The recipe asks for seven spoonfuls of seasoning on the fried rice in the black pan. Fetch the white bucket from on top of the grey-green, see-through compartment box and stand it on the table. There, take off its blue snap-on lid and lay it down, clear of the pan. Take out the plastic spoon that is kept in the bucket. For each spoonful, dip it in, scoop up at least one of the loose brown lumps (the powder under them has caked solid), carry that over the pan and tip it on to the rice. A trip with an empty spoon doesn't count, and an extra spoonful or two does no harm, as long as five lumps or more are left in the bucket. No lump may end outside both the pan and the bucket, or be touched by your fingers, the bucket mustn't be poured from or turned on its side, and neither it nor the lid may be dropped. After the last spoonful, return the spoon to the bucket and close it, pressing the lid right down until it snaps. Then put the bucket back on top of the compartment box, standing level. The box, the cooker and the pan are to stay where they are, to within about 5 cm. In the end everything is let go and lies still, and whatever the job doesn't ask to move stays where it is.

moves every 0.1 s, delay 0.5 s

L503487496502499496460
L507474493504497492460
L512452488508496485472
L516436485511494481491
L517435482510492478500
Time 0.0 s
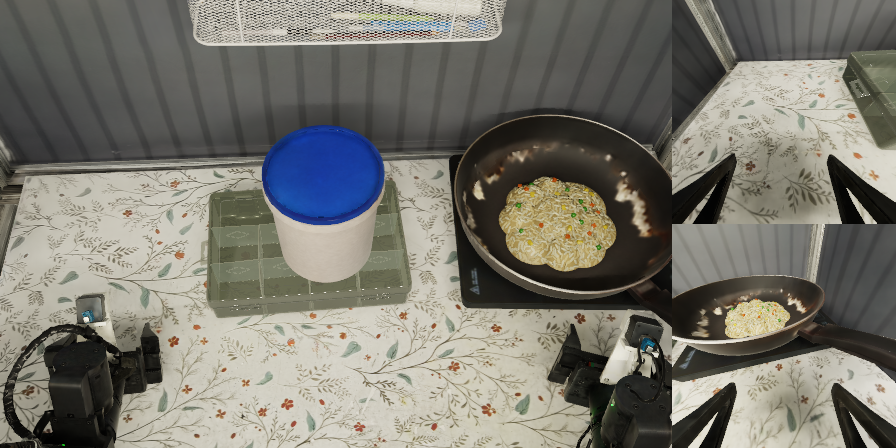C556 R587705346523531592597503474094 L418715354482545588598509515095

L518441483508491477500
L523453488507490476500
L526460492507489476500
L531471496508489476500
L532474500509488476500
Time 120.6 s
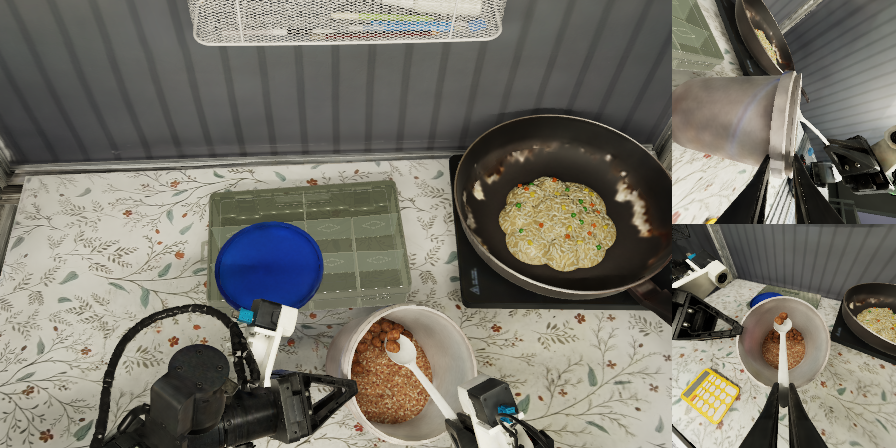C556 R528677309457547577588503547010 L501683320589528535541417462023

hold
hold
hold
hold
hold
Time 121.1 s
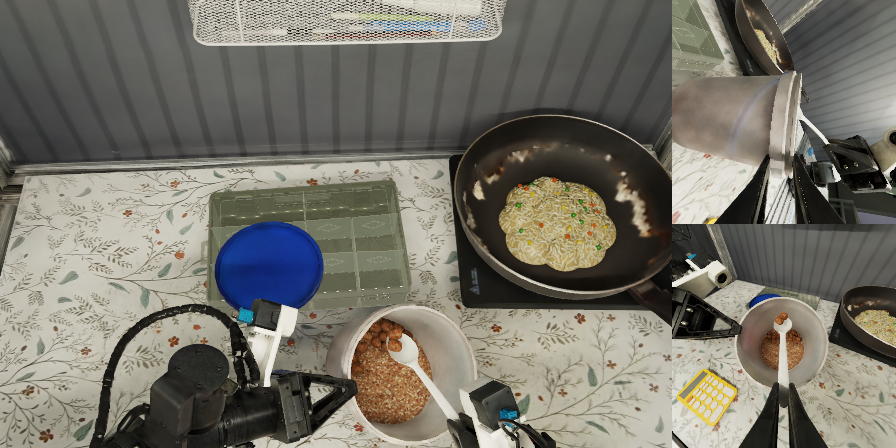C556 R529676309457545579588502547010 L501683320589528535541417462023

R504497496501499500491
R507493493503497501491
R514486489505494502491
R518484486505492501491
R522488497504495499491
R521496507502497498491
R517503521499501497491
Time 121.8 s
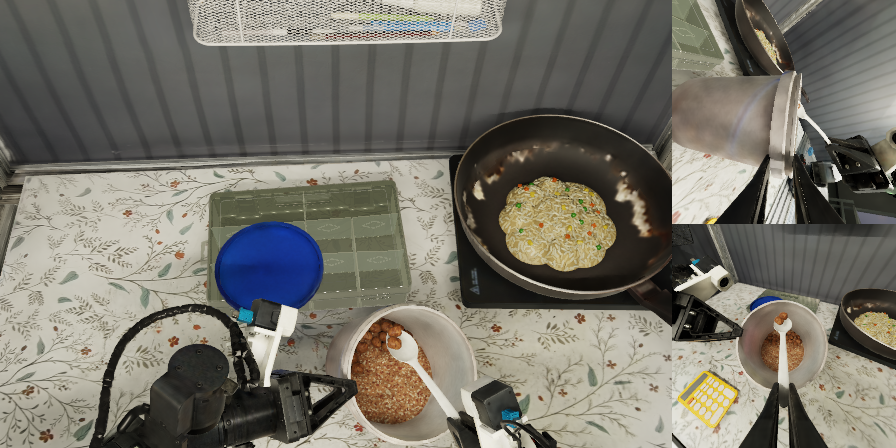C556 R530673308455540580588502548010 L501683320589528535541417462023

R513506527498502498491
R509508532499503499491
R510505536501504501491
R506500526502502502491
R507501527503503502491
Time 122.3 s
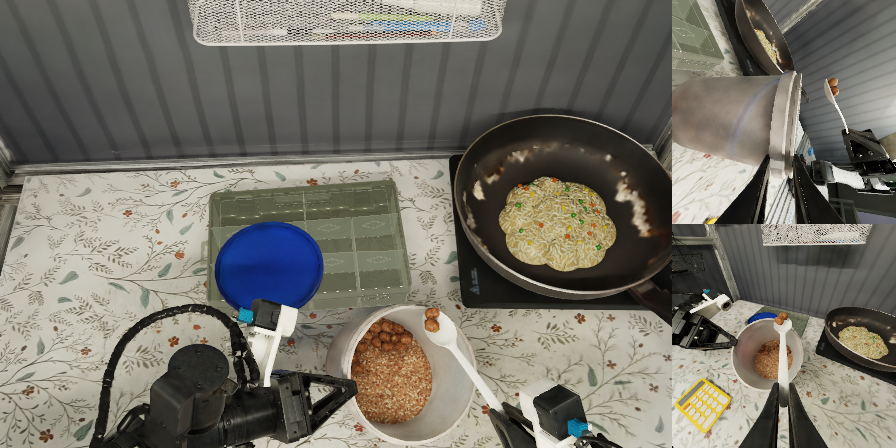C556 R542668312459534585590500544010 L501683320589528535541417462023

R509504530503504502491
R509504528503504502491
R512506531502505501491
R512508534502505501491
R511504530503505501491
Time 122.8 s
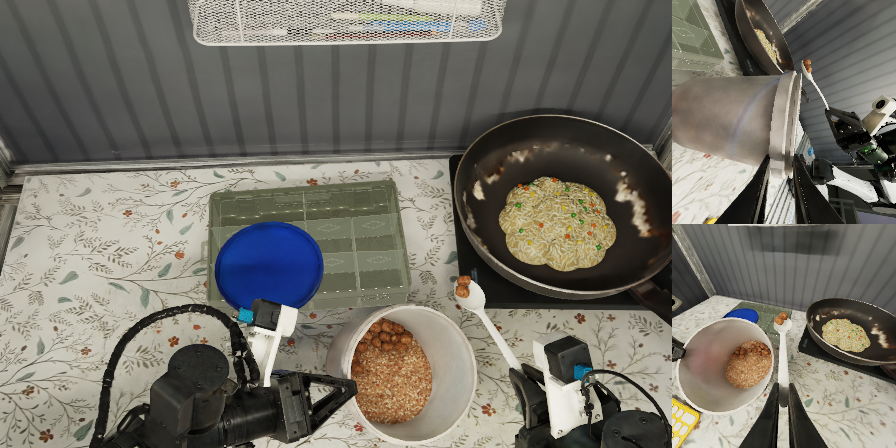C556 R547673324467537587593500536010 L501683320589528535541417463023

R512505533503505501491
R513505535504506501491
R514505533503506501491
R515503535503507501491
R516499538503508501491
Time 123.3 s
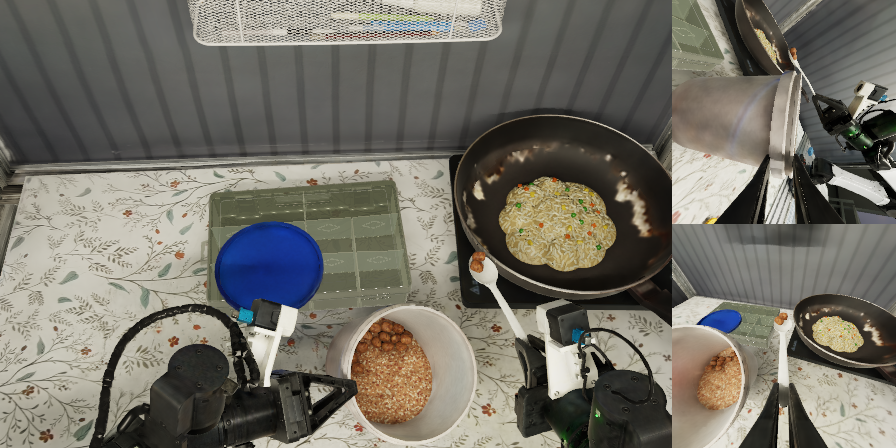C556 R552680336476539589596500526010 L501683320589528535541417463023

R515494535503507501491
R516491539501508501491
R518489542500509501491
R515490536499508501491
R517497535496509501491
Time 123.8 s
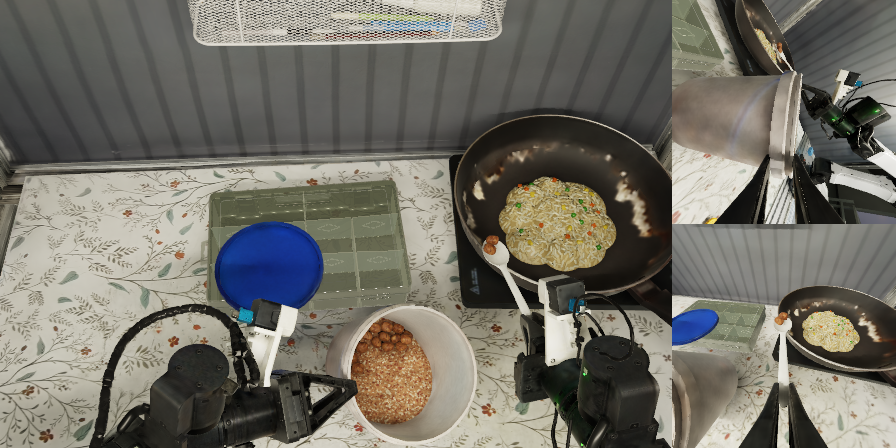C556 R556688346482542589598500520010 L501683320589528535541417463023

R518502536492510501491
R516504531492509502491
R512504518493517523491
R508505504495526543491
R505503501496533560491
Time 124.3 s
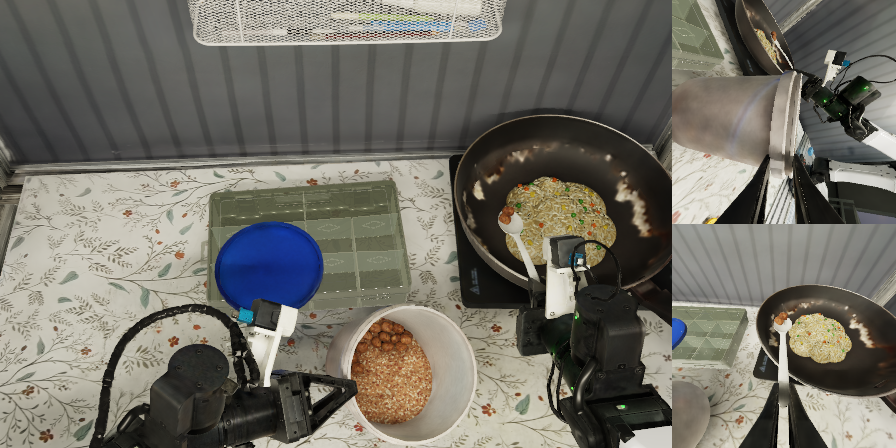C556 R561688359491545589599498511010 L501683320589528535541417463023

R505501502496538568491
R504501502497540572491
R504501502497541574491
R504499503498542575491
R504499503498542575491
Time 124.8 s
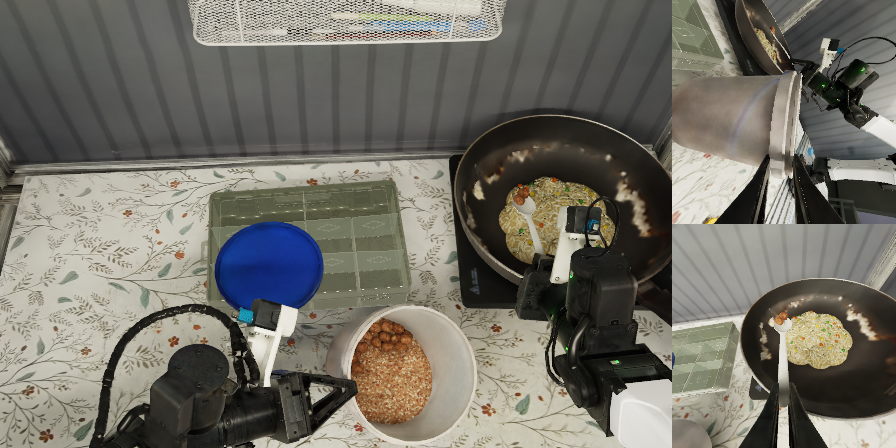C556 R564689366496549587593533485009 L501683320589528535541417463023

R504499503498531555491
R504499503498520534491
R504499503498499498491
R504499503499484469491
R504499503499472448491
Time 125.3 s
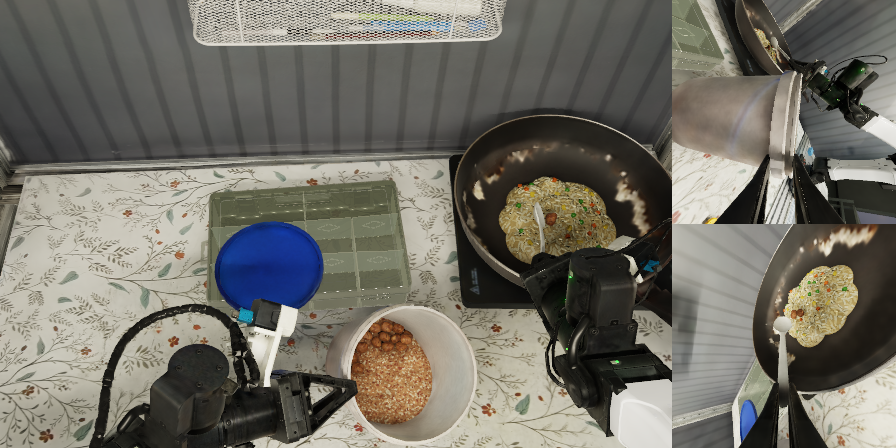C556 R564689366497549587530583454009 L501683320589528535541417463023

R504499503499466436491
R500495497500470447491
R496491491500476461491
R490484480500480471491
R485478471500480475491
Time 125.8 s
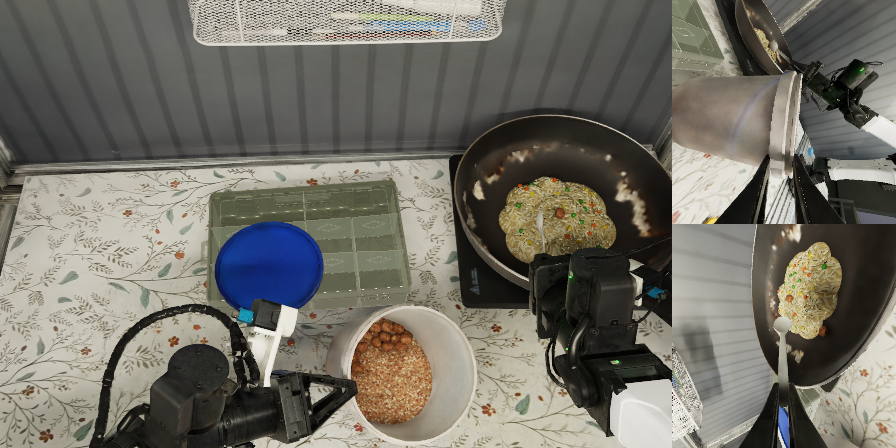C556 R564689366497550587528584453010 L501683320589528535541417463023

R480477466500479476491
R479482464498479476491
R481488464496479476491
R482490463495480477491
R482490460496479478491
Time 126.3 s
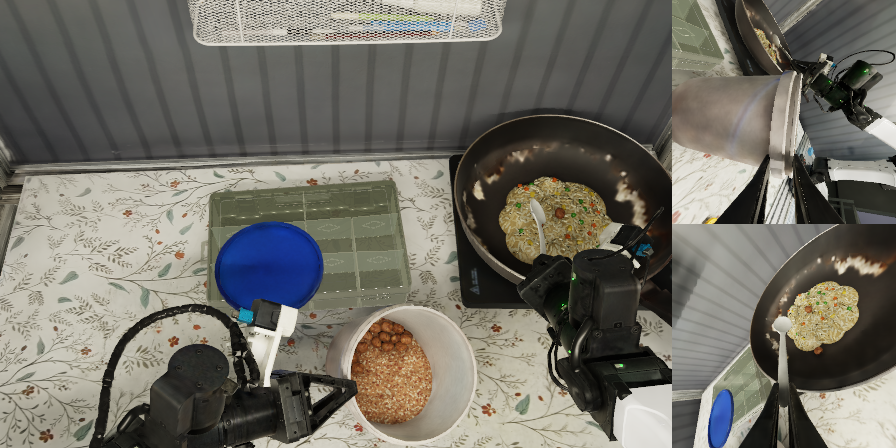C556 R562684362495548587576558472010 L501683320589528535541417463023

R482488459497479479491
R487492468497483484491
R487493467497484486491
R487493465496483486491
R486491466497484488491
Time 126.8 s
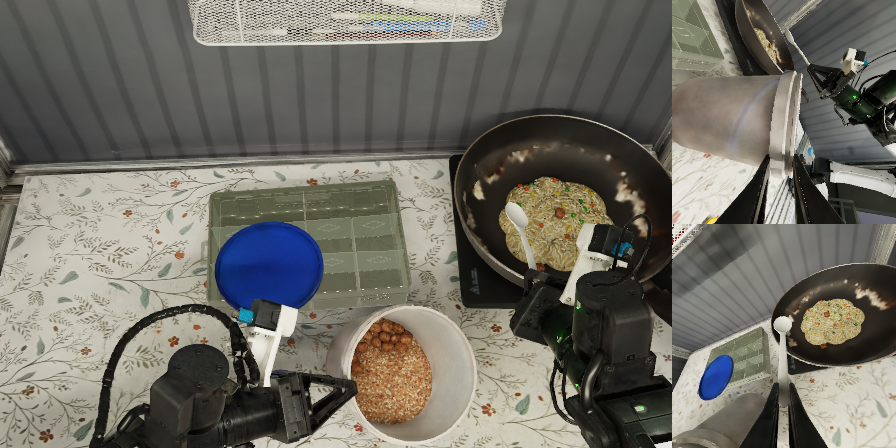C556 R554673348486548587594533497010 L501683320589529535541417463023

R486485464499483489491
R485482462499482488491
R486483466499483490491
R486484463499484491491
R487488460498485491491
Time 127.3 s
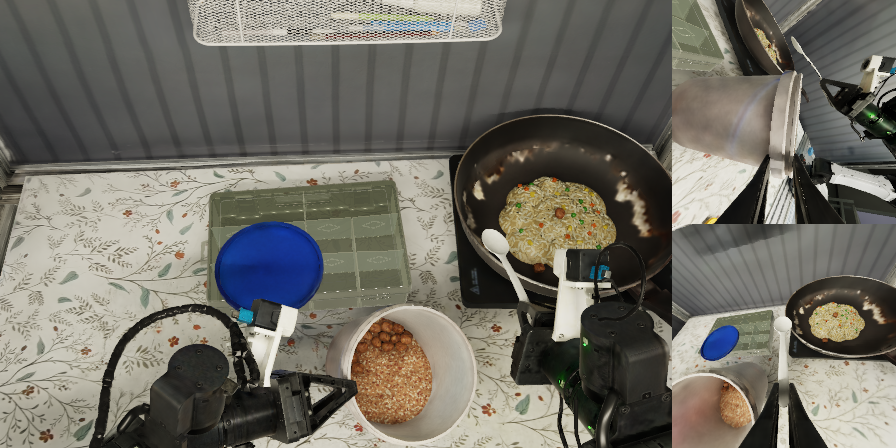C556 R549669336478551583597517516009 L501683320589529535541417463023

R487491460497486492491
R490493458495489494491
R493498456493492496491
R495502457492494497491
R491513471487497496491
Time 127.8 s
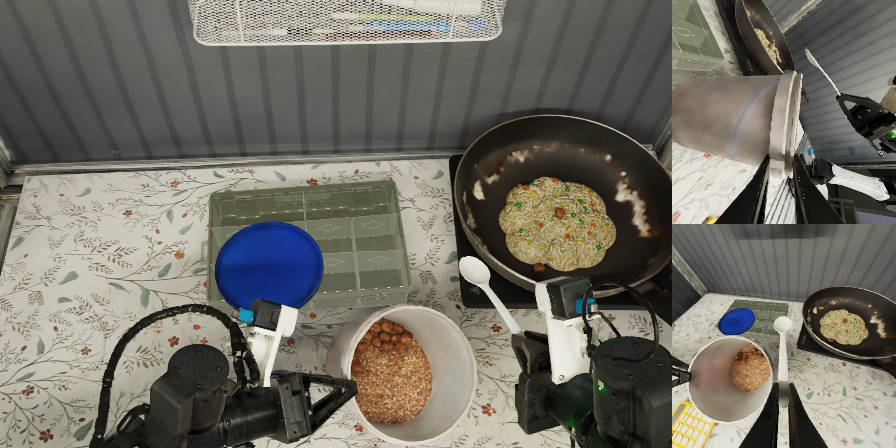C556 R544664324468552579594506534010 L501683320589529535541417463023

R486522486482501494491
R481528503479503493491
R479534513477505492491
R487524512483505494491
R486520512485504495491
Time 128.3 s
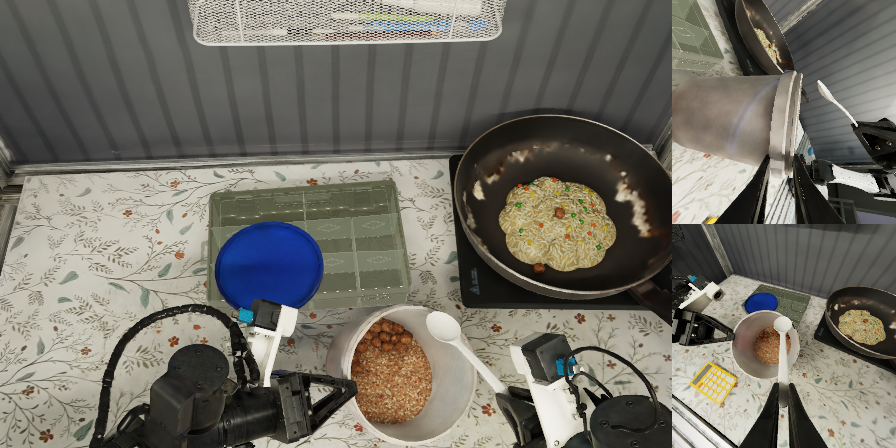C556 R539662308458556572587503549009 L501683320589529535541417463023

R484513512487503497491
R484513512487503497491
R486518509488502497491
R490516505490502499491
R491513504492501500491
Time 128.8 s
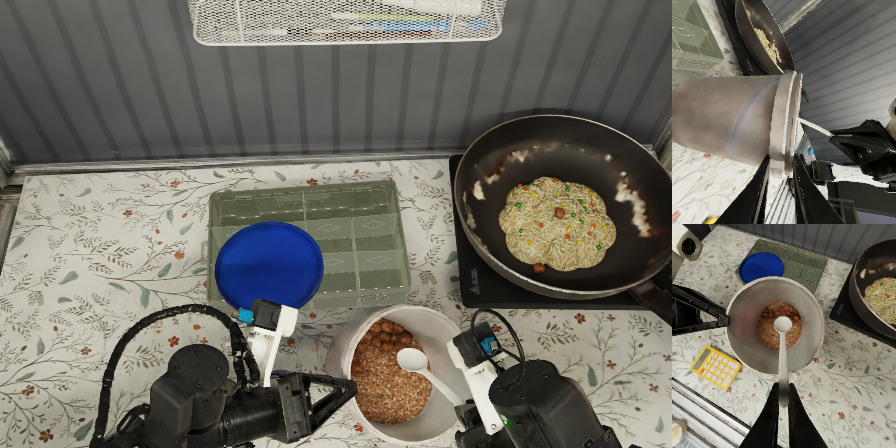C556 R529675313468577555589504546009 L501683320589529535541417463023

R491509504494501501491
R492507505496501501491
R493505505497501502491
R494505504497501502491
R495507503497501502491
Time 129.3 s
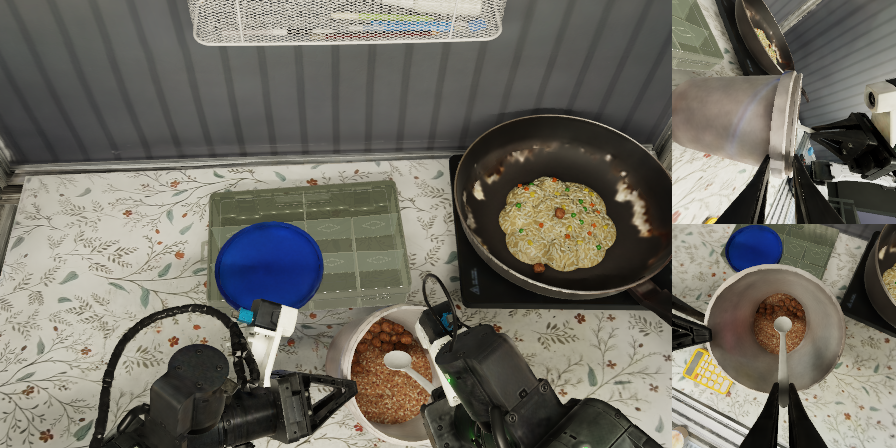C556 R525683317474584548590503544009 L501683320589529535541417463023

R496509503497501501491
R497512502496501501491
R499513500496501500491
R500512499495501500491
R500509498495501500491
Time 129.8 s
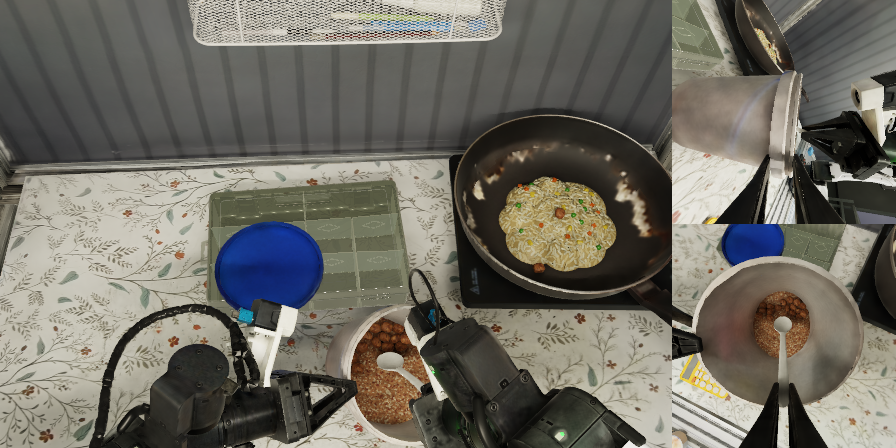C556 R523685319473584548590504544009 L501683320589529535541417463023

R501508498496501500491
R501507497496501500491
R501507497496501500491
R501507497496501500491
R501506497496501499491
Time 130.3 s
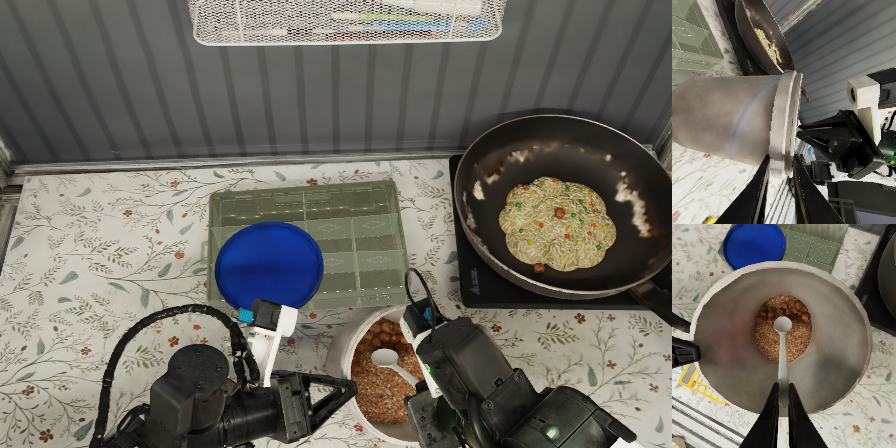C556 R522686320472583548590504544009 L501683320589529535541417463023

R502504497497501499491
R503503498
R502500498
hold
hold
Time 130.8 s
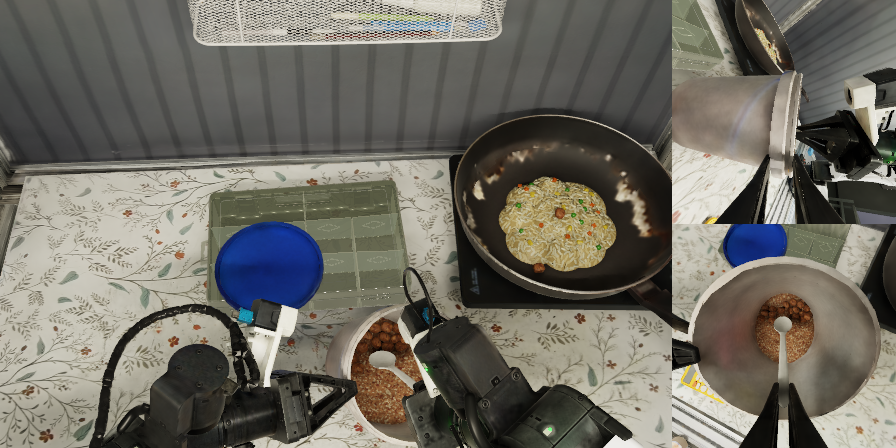C556 R522687320472584546590506544009 L501683320589529535541417463023

hold
R500498501
R500498501
R500498502
R500498502
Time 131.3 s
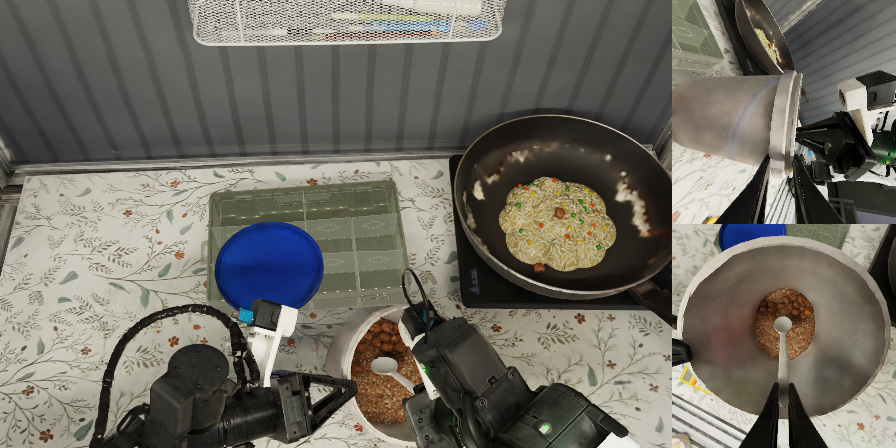C556 R522688319473585544590506543009 L501683320589529535541417463023

R500498501
R499498501
R499498501
R497501502500503502491
R496504503499506504491
R493509504497512506491
R491514506495516508491
R491517507495517508491
R490518508495517508491
R492515509498513506491
R494513511501509504491
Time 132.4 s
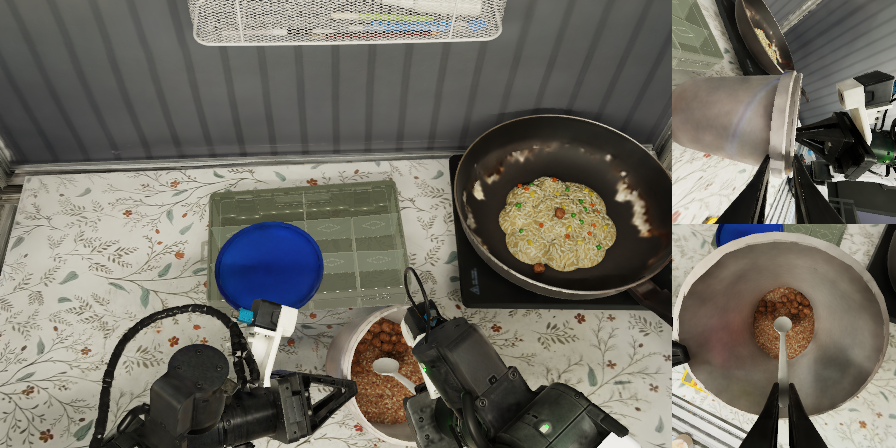C556 R522689319473586544592510537009 L501683320589529535541417463023

R496510512504505502491
R497508512506503502491
R498506513507503501491
R498505512508503501491
R498503513509503501491
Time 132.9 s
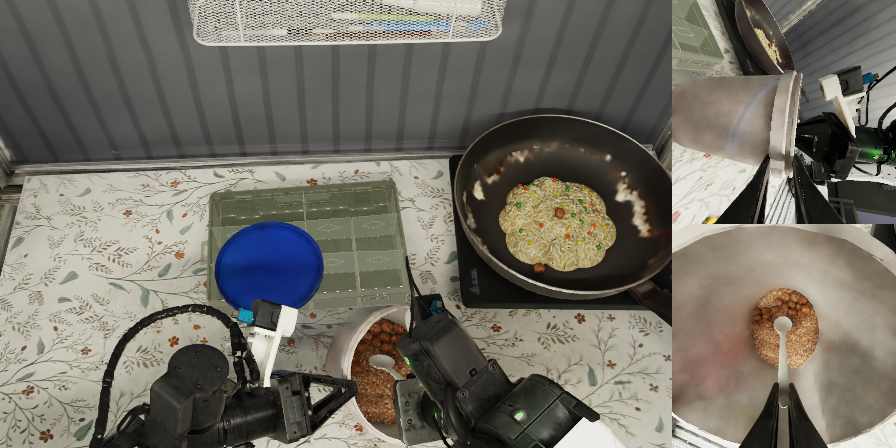C556 R519693323474586545596519521009 L501683320589529535541417463023

R499503513509503501491
R499504513508503501491
R498504514509502501491
R498507513508502501491
R497509512507502500491
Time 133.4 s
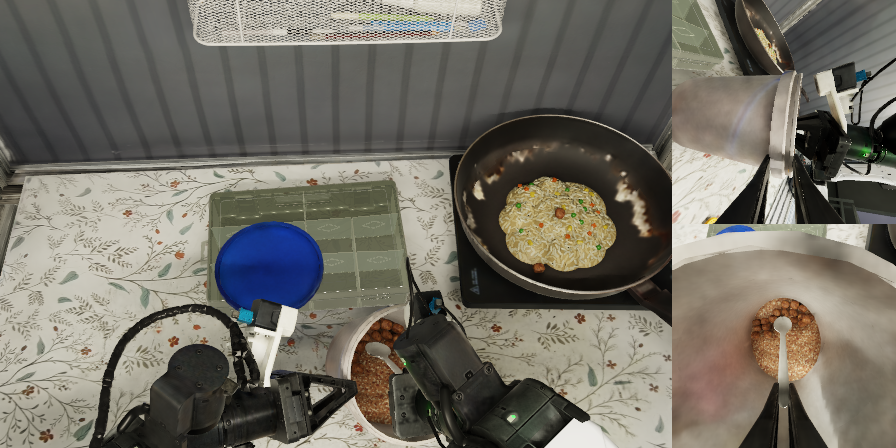C556 R518695326473582551596519520009 L501683320589529535541417463023

R498509509505502499491
R500509507503501499491
R501507504503501498491
R502505501503501498491
R503502499503501498491
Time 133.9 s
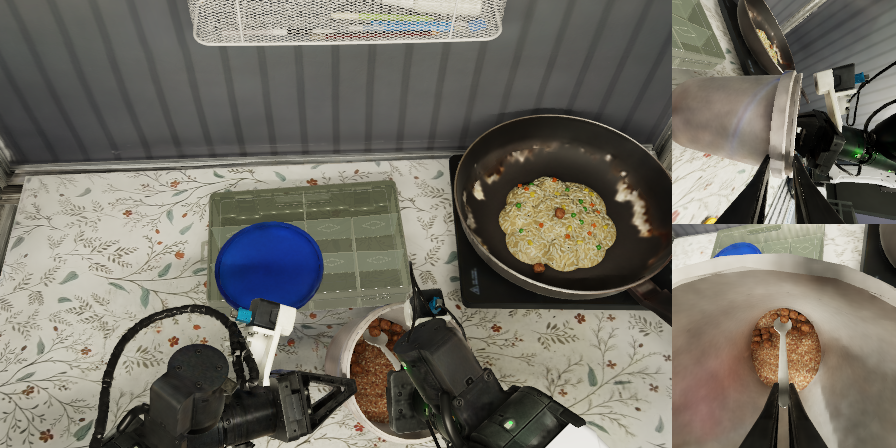C556 R517695329472578556596520520009 L501683321589529536541416464023

R505499499504501498491
R506495497506501498491
R507490495507501498491
R506485491509501498491
R505480489511500498491
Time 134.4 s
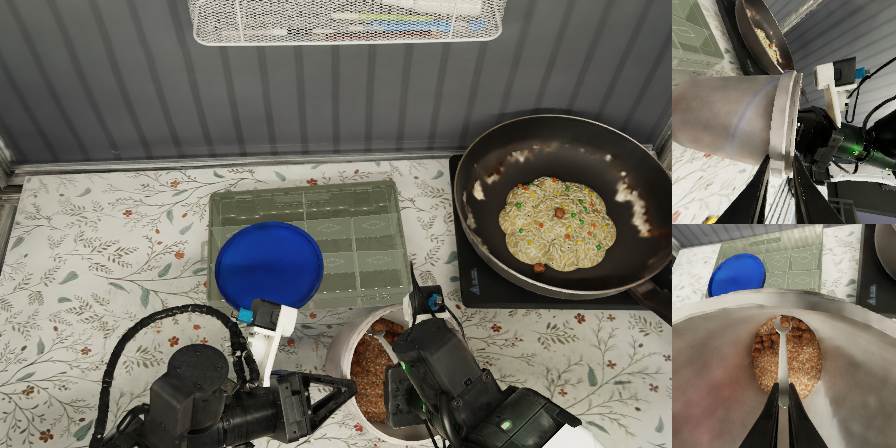C556 R517695330472576559596520519010 L501683320589529535541417463023

R506479488511500497491
R507480488511500497491
R509481488512500496491
R510481488513500496491
R511480487515500496491
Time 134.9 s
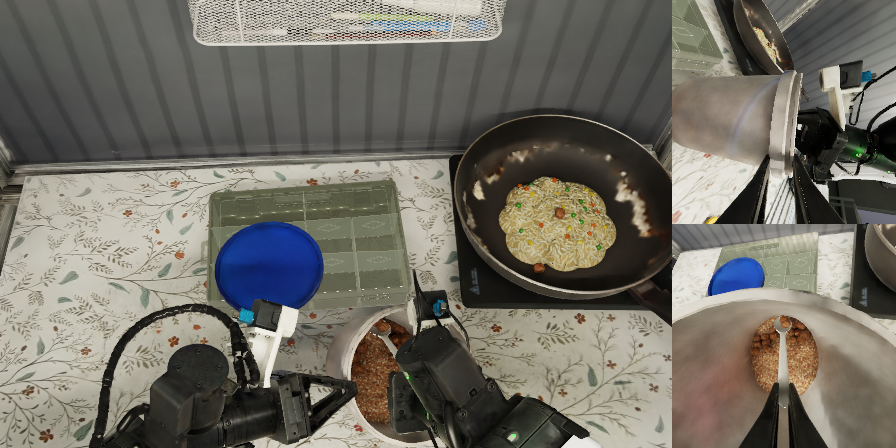C556 R518691327473573563596518520009 L501683320590529534541417462023

R511480487516499496491
R512482484517497497491
R513483484516495498491
R512485485515494499491
R507488491511496499491
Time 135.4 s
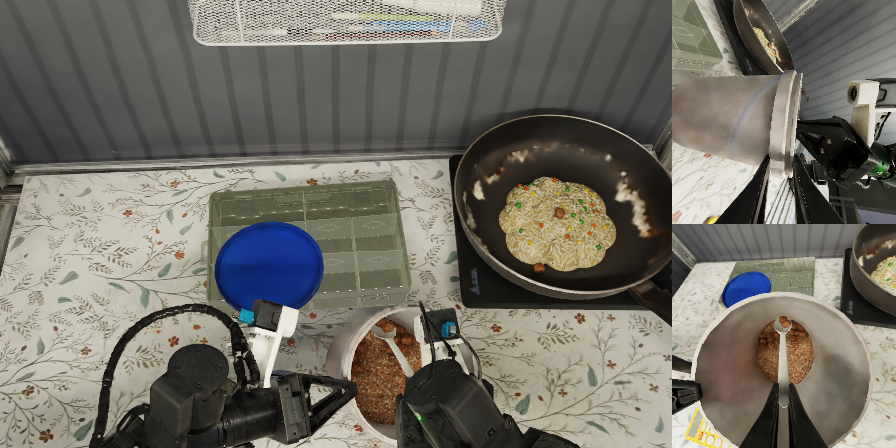C556 R520685322473566570596514524010 L501683320590529534541417461023

R504490493510495499491
R503493494509495499491
R504494492509495500491
R503492492508495500491
R501492493508495501491
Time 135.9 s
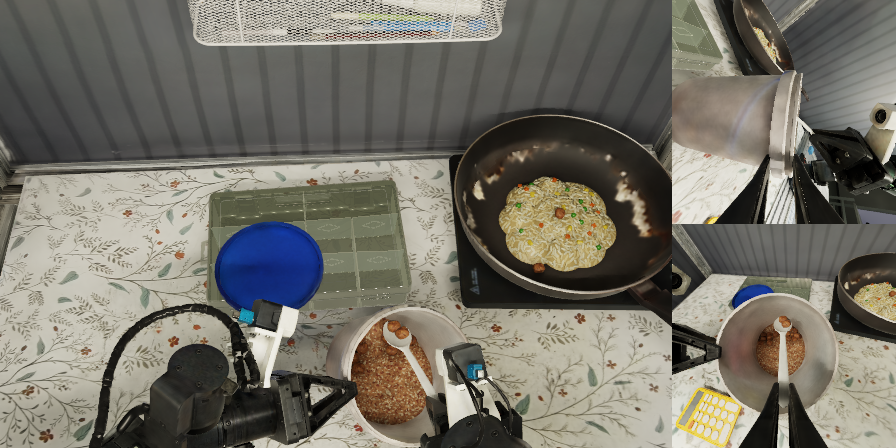C556 R525680315469555578594508532009 L501683320590529534541417461023

R501493494508495501491
R501495493507495501491
R499495494506496501491
R497495497505497501491
R496497498504497501491
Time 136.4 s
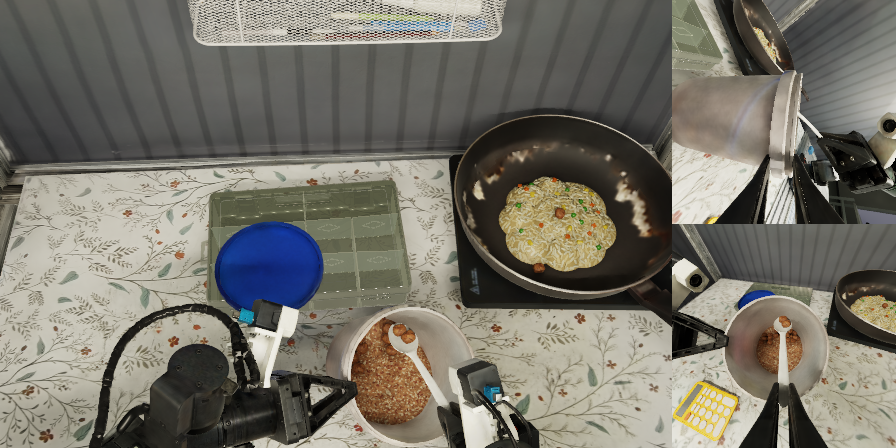C556 R527678312466549580593505537009 L501683320590529534541417462023

R496499500503498500491
R497498500503498501491
R497498500503498501491
R497498499
R497497499
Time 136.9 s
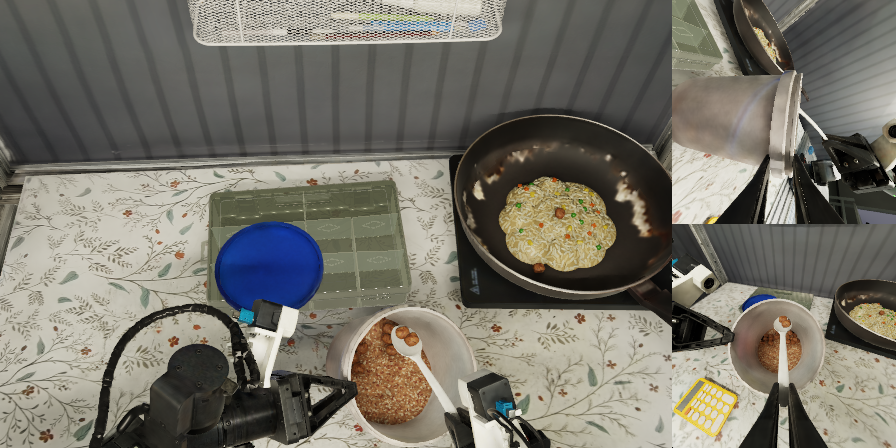C556 R528677311463547580592504540009 L501683320590529534541417462023

R498497500
hold
hold
hold
hold
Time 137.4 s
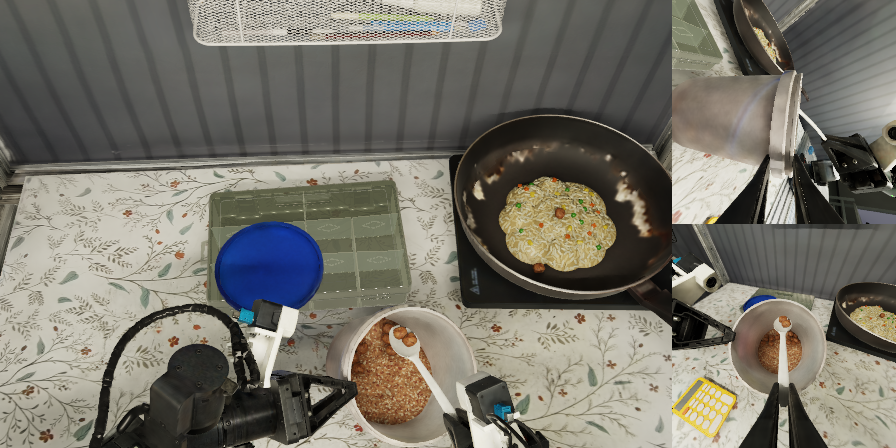C556 R528677310462545581591503541009 L501683320590529534541417462023

hold
R505497496501498500491
R509493492503496501491
R515488486505492501491
R519487483506489500491
R523491491506490498491
R524495499505492496491
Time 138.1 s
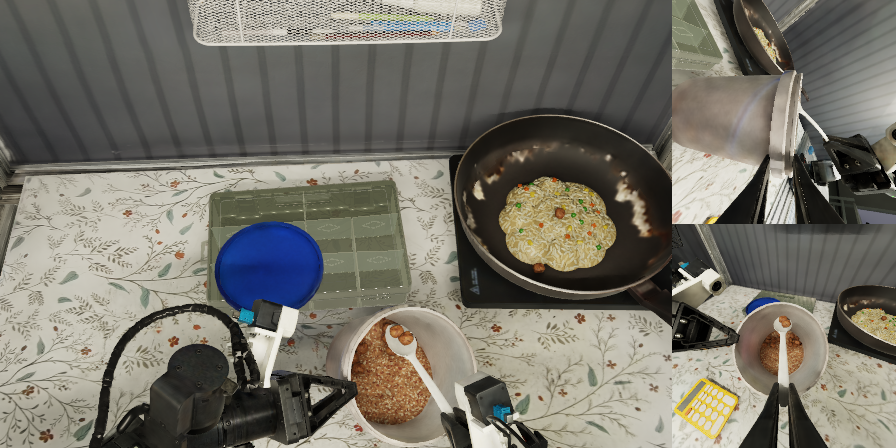C556 R527675310460543581590504543009 L501683320590529534541417462023

R520503514502497495491
R513510523498500495491
R509512530498502497491
R509510535499504499491
R505503526
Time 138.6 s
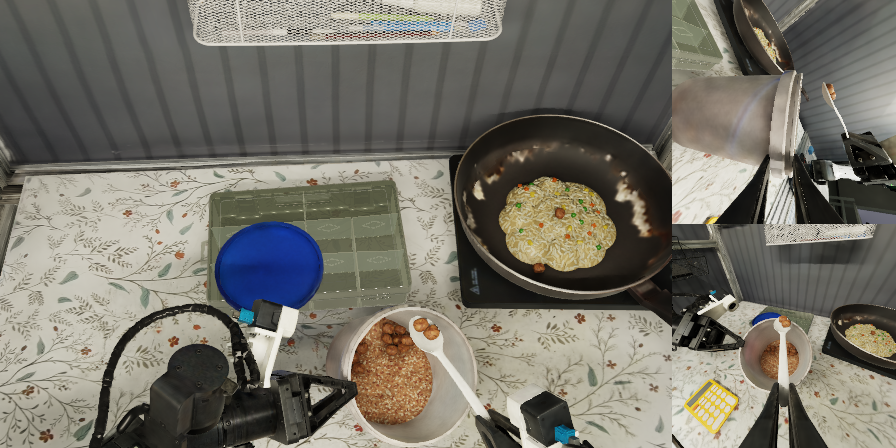C556 R539666309456529585589503545009 L501683320590529534541417462023

R507501527503503501491
R509503530503504501491
R510504529503505501491
R512507533503506501491
R513509534503506501491
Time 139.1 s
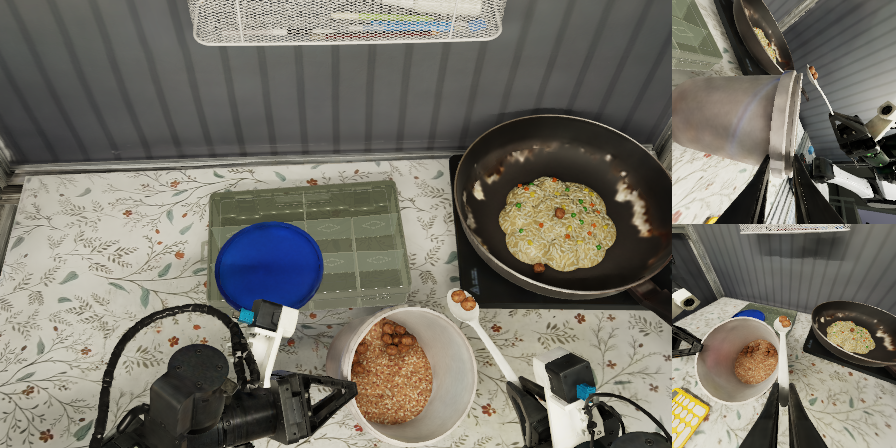C556 R546673320464536586593501538009 L501683320590529534541417462023

R513505532504506501491
R514504534504507501491
R513504536504507501491
R513503534504507501491
R515502536503508501491
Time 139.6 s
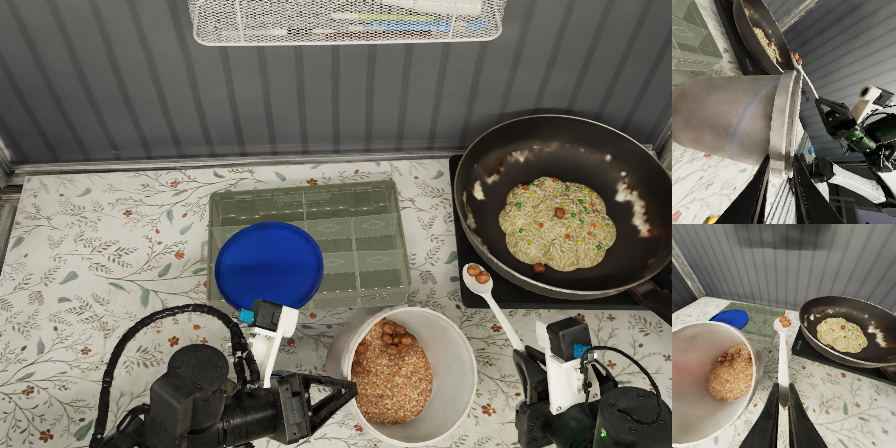C556 R551679332473538588596501529009 L501683320590529534541417462023

R517497539504509501491
R516492537504509501491
R517489540502509500491
R518489543499510500491
R516490537499509501491
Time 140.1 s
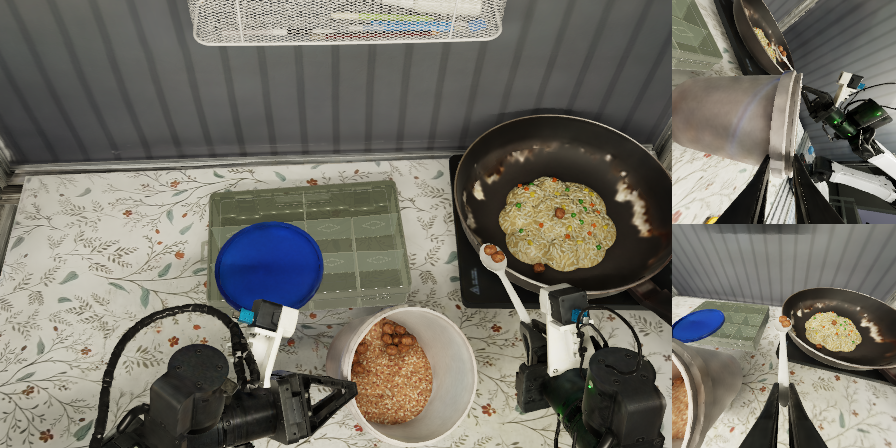C556 R555686343479540589597501522009 L501683320590529534541417462023

R517497536495510501491
R519504535490511500491
R516505531490509500491
R512505518492518521491
R508506504494526543491
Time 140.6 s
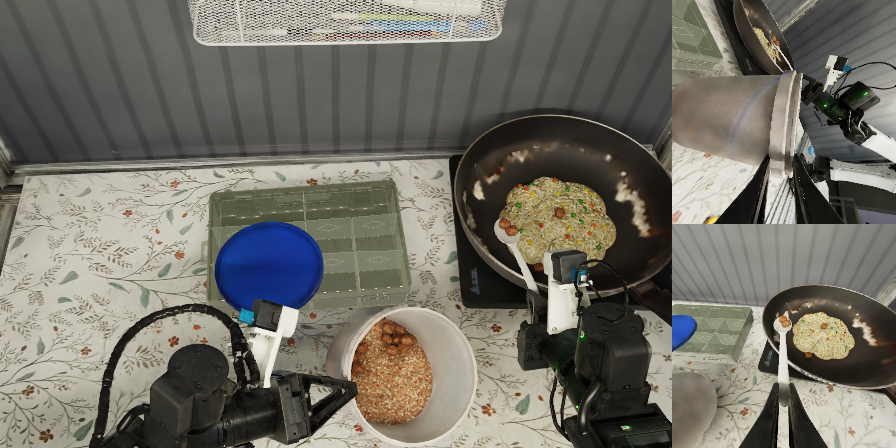C556 R561687357489542590599499513009 L501683320590529534541417462023

R505506500495534559491
R505504501496538568491
R504503502496541572491
R504502502496542574491
R504502502496542574491
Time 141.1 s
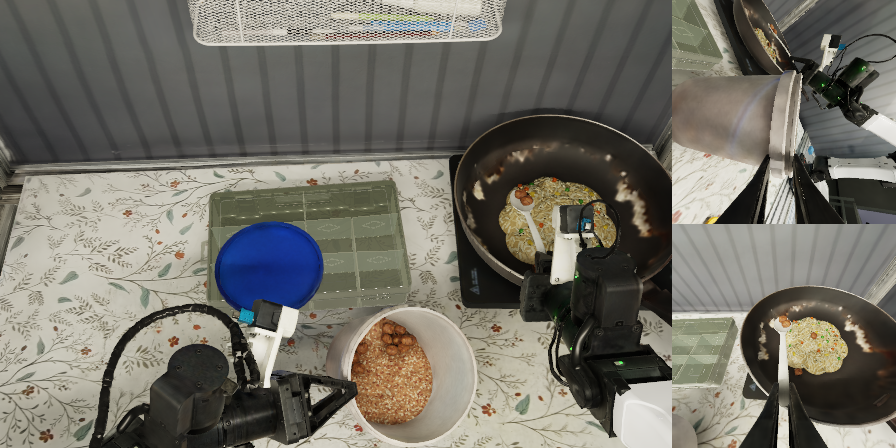C556 R564688366495548588599512499009 L501683320590529534541417462023

R504501503497542574491
R504501503497531554491
R504500503498520534491
R504500503499500497491
R504500503499485468491
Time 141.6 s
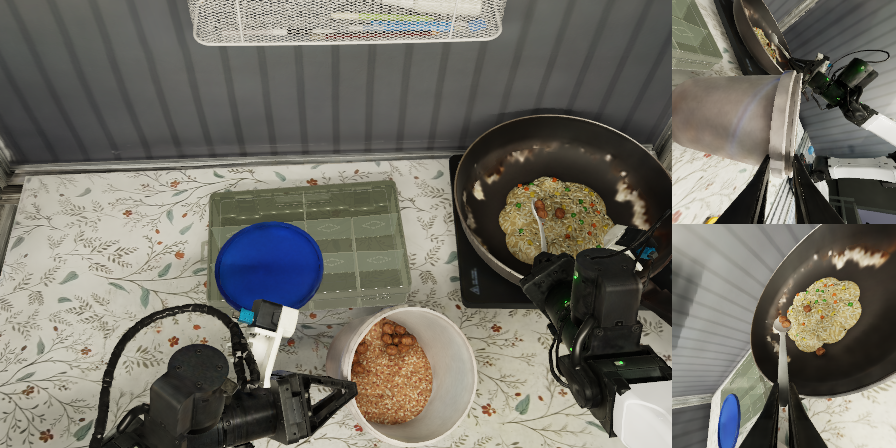C556 R564689366496549587540581456009 L501683320590529534541417462023

R503500503499473447491
R504500503500467436491
R500496497500472447491
R496493490500478460491
R489486480500481470491
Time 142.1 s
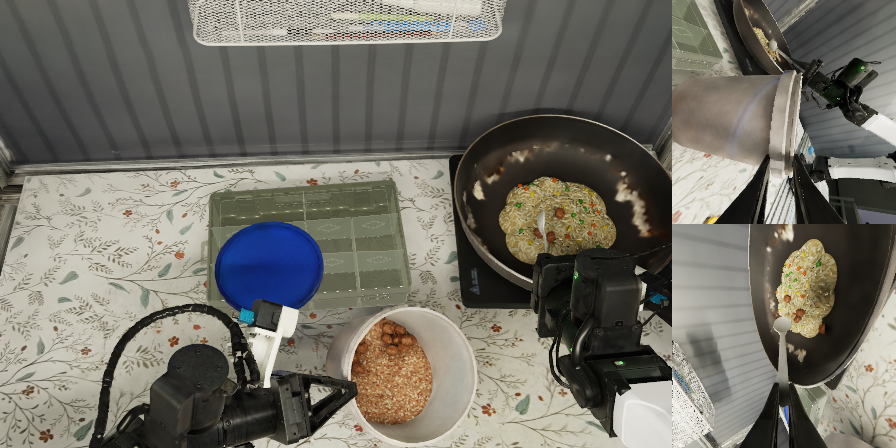C556 R564689366496549587514587452010 L501683320590529534541417462023

R485480471501481474491
R481478466501480476491
R481482465499481476491
R481487465498481476491
R480490464497481476491
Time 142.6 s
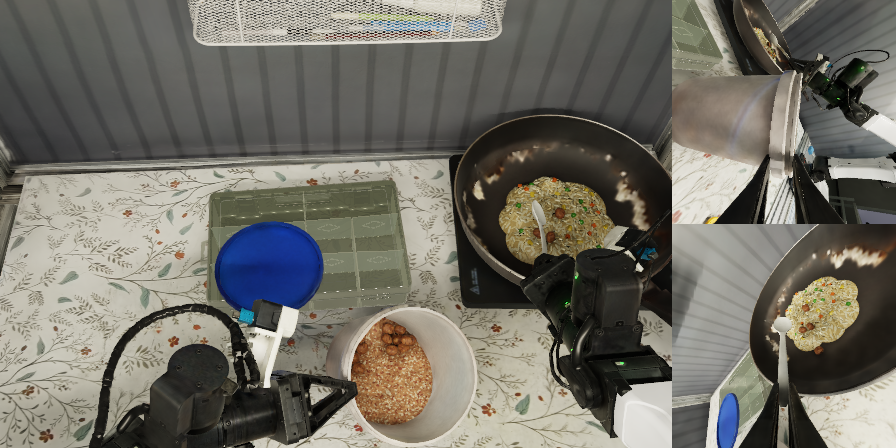C556 R563686363495548587573561471009 L501683320590529534541417462023

R481491462496481477491
R482491459496480478491
R488496469496485484491
R489495468497485485491
R487493465498484486491
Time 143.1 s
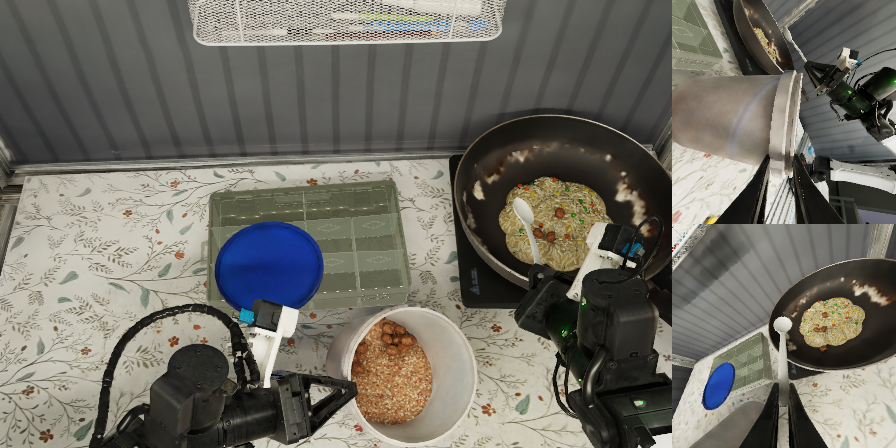C556 R557675353487545588590542491009 L501683320590529534541417462023

R487492467498485488491
R485489464499484488491
R485489463498483487491
R486490467498485488491
R486486465498487490491
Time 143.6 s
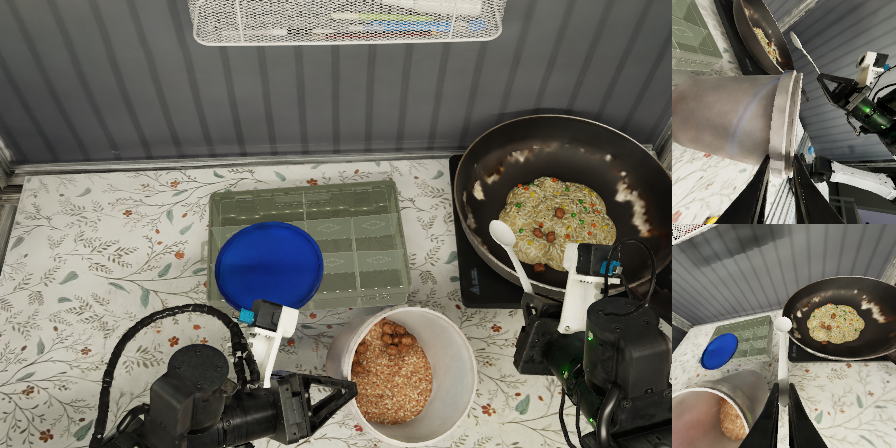C556 R551670339479548585597521512009 L501683320590529534541417462023

R486486462498489492491
R487488461497490493491
R491493458495497496491
R493498457493504499491
R494502455491508502491
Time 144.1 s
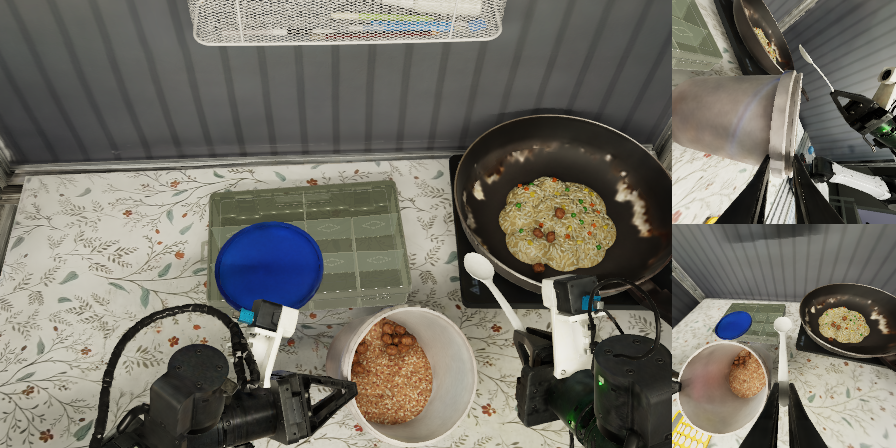C556 R545665326468550580595509531009 L501683320590529534541417462023

R503502469492511503491
R503506479489517505491
R498510484485521506491
R488515494480521507491
R486521508477522506491
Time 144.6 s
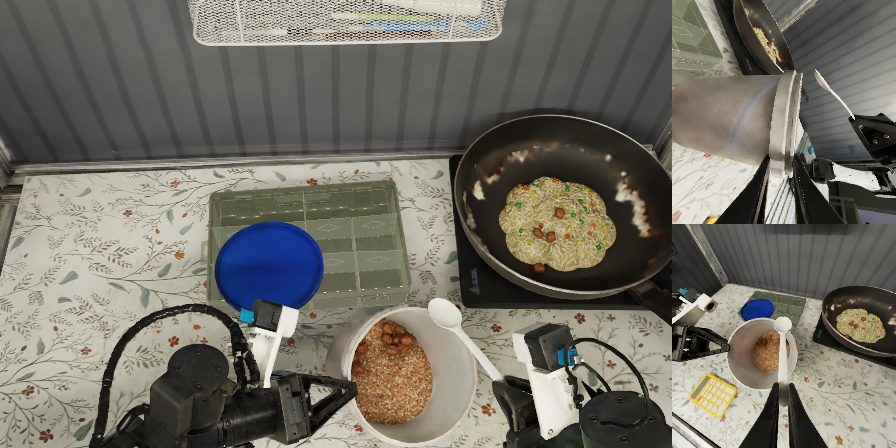C556 R537663309460553575590508542009 L501683320590529534541417462023

R488526521476523506491
R485525522476520507491
R481523521476517508491
R480519518478514509491
R484514512483510507491
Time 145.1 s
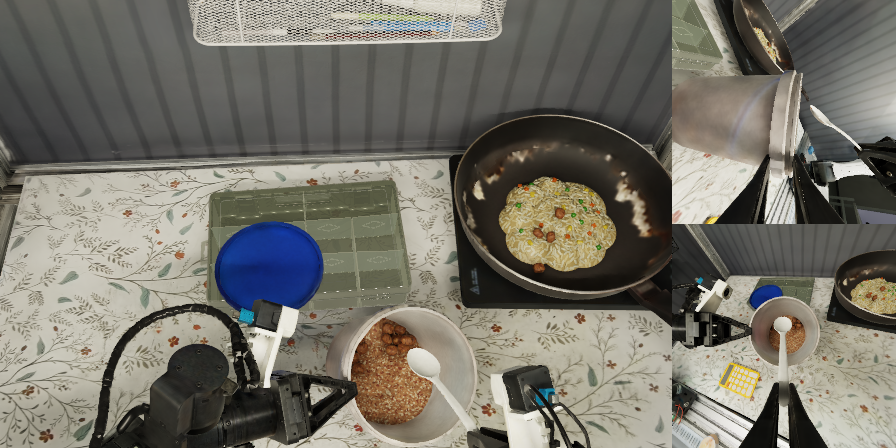C556 R529669304469567568595520523009 L501683320590529534541417462023

R489515507487507505491
R491513506490505504491
R492512508492505503491
R493510508494504503491
R493507507496503503491
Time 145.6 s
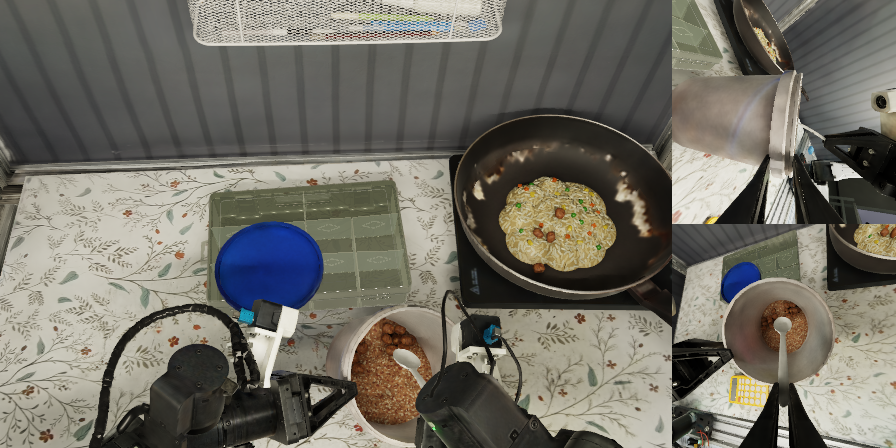C556 R523678313476580554596528500009 L501683320590529534541417462023

R495505506498503502491
R496507506498502501491
R498510505498502500491
R499512504497502499491
R500515503497502498491
